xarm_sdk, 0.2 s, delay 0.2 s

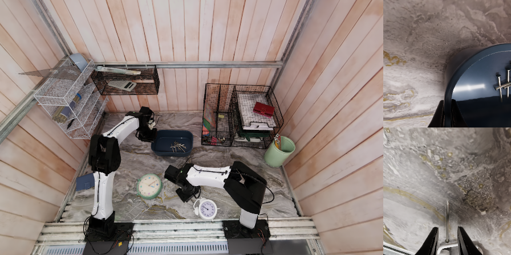R 146 -50 23, -1 -2 -100, 62 -78 1, 24. L 461 161 55, 12 -19 -98, -6 -98 18, 5. Camera -119 -63 882, 63 -1 -77, -2 -100 -1
right.set_servo_cartesian([146.2, -49.7, 23.3, 179.4, 1.1, 38.5])
right.set_gripper_position(231)
left.set_servo_cartesian([461.3, 161.4, 54.5, 169.6, -7.4, -2.4])
left.set_gripper_position(53)

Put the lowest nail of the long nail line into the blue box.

right.set_servo_cartesian([146.9, -48.0, 21.2, 179.3, 0.3, 38.5])
right.set_gripper_position(236)
left.set_servo_cartesian([458.4, 161.4, 51.6, 170.2, -6.6, -1.9])
left.set_gripper_position(0)
